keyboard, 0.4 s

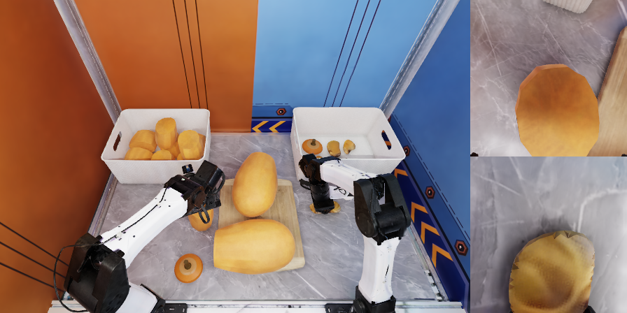R 328 861 487, 34 94 0, 2 -1 -100, 43. L -128 737 430, -12 89 44, 95 -3 32, 93. Camera 873, 0 76 65, 100 1 0

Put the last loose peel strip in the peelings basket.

R> x43
